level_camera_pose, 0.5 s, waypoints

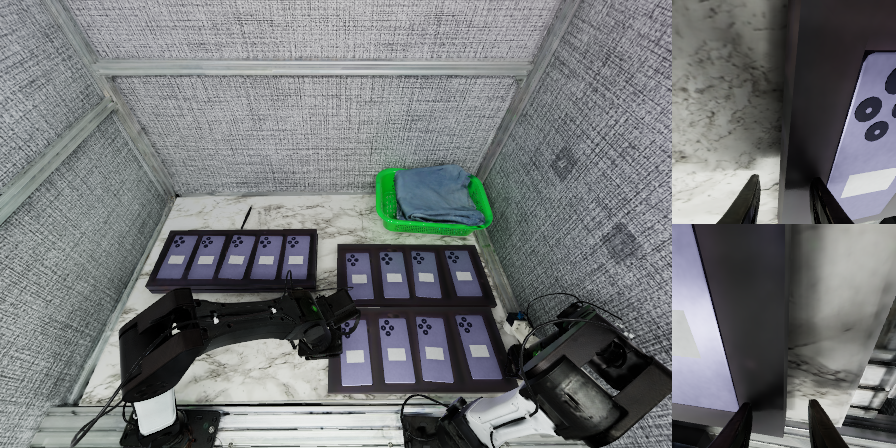R 439 767 167, -15 99 -7, 99 15 0, 39. L -21 773 213, 18 98 -6, 98 -18 4, 37. Camera 800, 0 77 64, 100 0 0
R610692292485599493599515500039 L495693303518598494598482504037

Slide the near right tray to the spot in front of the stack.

R610694292484598493599516500040 L496695304519598493598481503038
